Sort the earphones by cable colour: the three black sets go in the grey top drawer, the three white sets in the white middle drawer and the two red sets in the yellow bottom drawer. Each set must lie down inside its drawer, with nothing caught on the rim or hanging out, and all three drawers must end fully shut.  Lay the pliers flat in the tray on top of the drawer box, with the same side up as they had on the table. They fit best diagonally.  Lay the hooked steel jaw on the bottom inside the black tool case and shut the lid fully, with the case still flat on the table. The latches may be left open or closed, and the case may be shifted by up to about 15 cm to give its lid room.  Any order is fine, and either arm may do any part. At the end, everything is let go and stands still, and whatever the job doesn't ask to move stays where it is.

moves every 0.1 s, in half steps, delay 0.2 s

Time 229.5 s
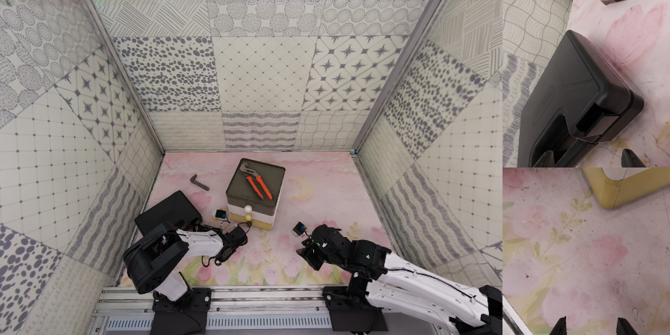C550 R547689314456581539567501574036 L449699336434534566562575523053

L497500505528476452510
L497502508529476450514
L498502511530476448509
L500502512530476448513
L500504512530478448509
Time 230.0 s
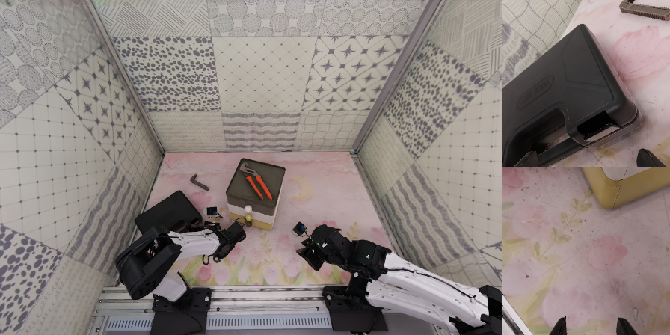C550 R547689314456581539567501574036 L447698337434539564573551545075

L501506513530478448514
L501506513531478447510
L493516519530478448505
L485524524529480450500
L487524518521486463500
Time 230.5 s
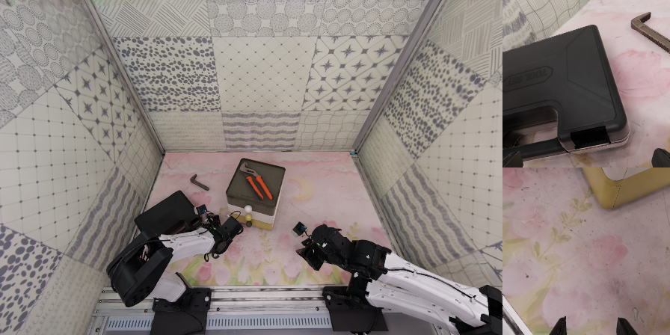C550 R547689314456581539567501574036 L447697340436544563575520563092

L492522521514496474500
L497518524509502482500
L493520522503502488500
L496518521501504491500
L498518518499506494500
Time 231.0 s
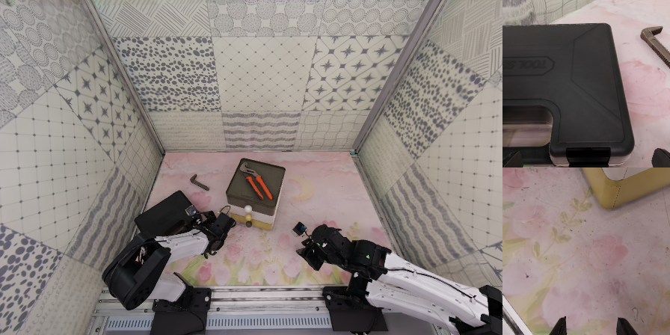C550 R547689314456581539567501574036 L442700343437547562571503570092

L496524514496506495500
L494524513495506497500
L494524513495506497500
L498520511497508498500
L501516506497508498500
